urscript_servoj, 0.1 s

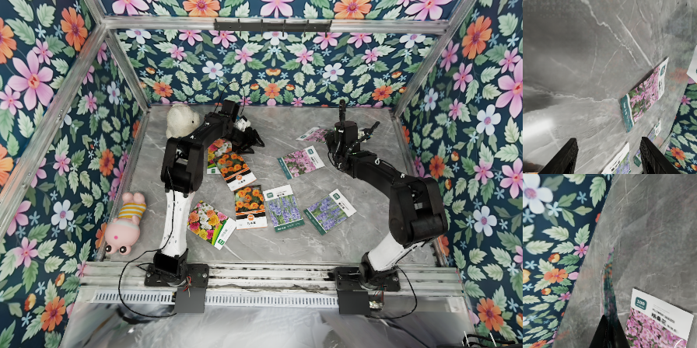R joints 15 96 58 1 12 76, 462 -219 147, 81 0 -59, -54 -40 -74, 3. L joints -16 136 108 -43 40 -29, 474 59 64, 7 -68 -73, 7 -72 69, 55. Camera -150 37 948, 50 0 -87, 2 -100 0
servoj([0.2667, 1.6692, 1.0138, 0.0214, 0.2141, 1.3191]) # right
rq_move(246) # right
servoj([-0.2825, 2.3649, 1.8931, -0.7506, 0.6956, -0.5037]) # left
rq_move(104) # left

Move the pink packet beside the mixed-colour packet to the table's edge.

servoj([0.1504, 1.5256, 0.9195, -0.0688, 0.3455, 1.3890]) # right
rq_move(255) # right
servoj([-0.3162, 2.3192, 1.6655, -0.3643, 0.9402, -0.8004]) # left
rq_move(100) # left
